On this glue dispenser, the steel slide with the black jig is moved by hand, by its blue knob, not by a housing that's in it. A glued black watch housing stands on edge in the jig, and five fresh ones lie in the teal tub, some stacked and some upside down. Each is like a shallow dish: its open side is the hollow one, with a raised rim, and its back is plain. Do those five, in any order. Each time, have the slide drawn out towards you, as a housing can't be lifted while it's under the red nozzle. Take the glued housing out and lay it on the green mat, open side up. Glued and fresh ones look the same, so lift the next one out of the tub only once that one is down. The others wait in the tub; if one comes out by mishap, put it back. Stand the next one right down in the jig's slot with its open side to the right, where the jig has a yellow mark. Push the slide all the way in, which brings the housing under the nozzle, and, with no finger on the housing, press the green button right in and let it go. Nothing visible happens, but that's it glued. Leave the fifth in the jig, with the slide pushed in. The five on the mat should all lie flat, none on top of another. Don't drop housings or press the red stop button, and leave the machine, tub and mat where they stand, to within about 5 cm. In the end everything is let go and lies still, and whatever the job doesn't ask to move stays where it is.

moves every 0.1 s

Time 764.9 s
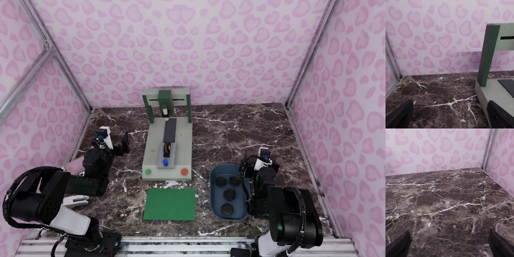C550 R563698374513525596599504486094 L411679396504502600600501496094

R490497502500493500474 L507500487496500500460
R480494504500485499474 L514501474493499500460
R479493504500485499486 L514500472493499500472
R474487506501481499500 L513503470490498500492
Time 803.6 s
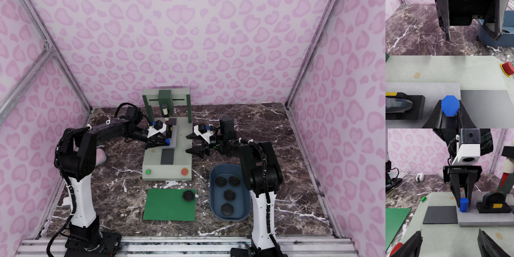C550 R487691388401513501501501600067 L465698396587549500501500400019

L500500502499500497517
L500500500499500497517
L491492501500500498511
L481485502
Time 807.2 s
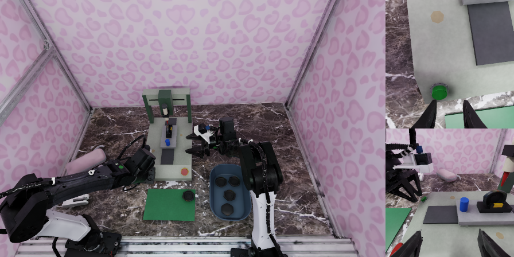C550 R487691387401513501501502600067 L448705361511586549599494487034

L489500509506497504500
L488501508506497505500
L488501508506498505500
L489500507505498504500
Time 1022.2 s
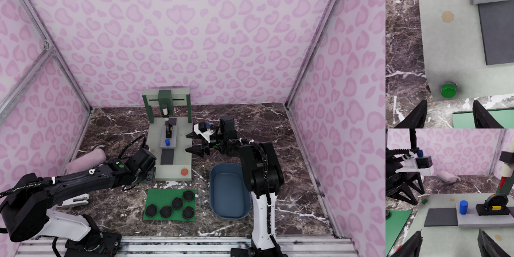C550 R487689387401513501502502600067 L445703361505586550599500489059

L494451488505499497500
L489451478503499499500
L488466482
L488482488501498503500
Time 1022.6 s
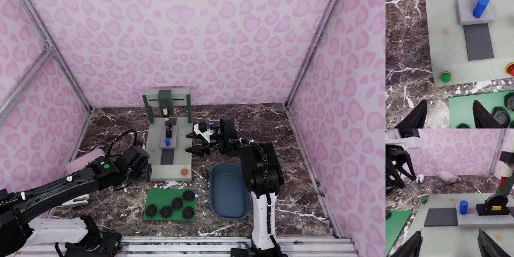C550 R487689387401513501502502600067 L445689356510584553599495489059

L489497495500498504500
L492500498501498504500
L495498501502499503500
L496497501502499502500
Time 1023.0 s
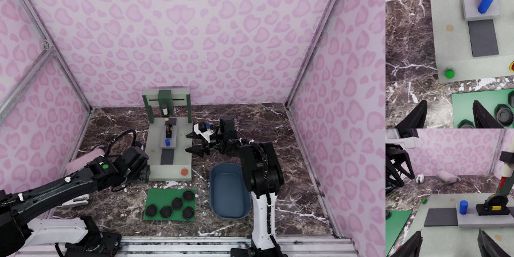C550 R487689387401513501502502600067 L443690355507585552599498490059

L497498501
L498497501
L499497501
L500498501
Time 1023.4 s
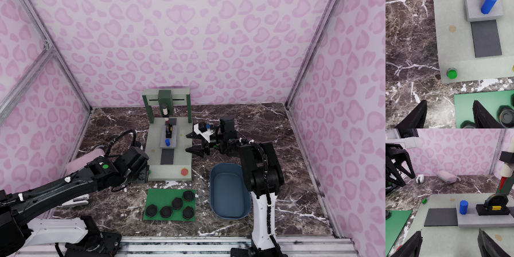C550 R487689387401513501502502600067 L442689355506584553600500490059

L501498501
L501498500
hold
hold
hold
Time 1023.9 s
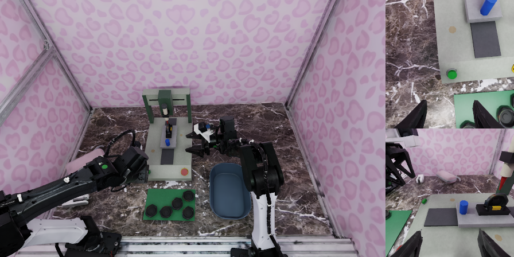C550 R487689387401513501502502600067 L442689355506584554600499490059

hold
hold
hold
hold
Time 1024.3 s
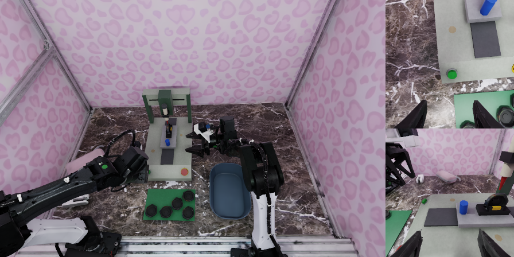C550 R487689387401513501502502600067 L442689355506584554600499490059

hold
hold
hold
hold
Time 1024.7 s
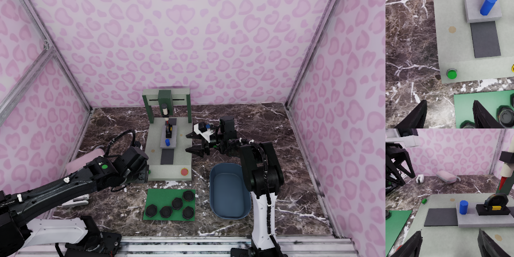C550 R487689387401513501502502600067 L442689355506584554600499490059

hold
hold
hold
hold
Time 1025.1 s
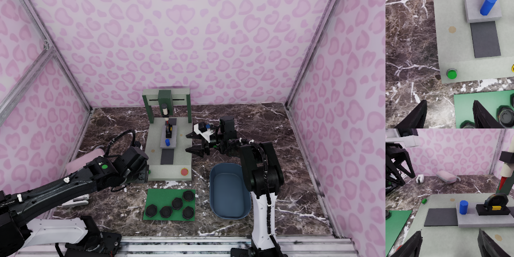C550 R487689387401513501502502600067 L442689355506584554600499490059

done
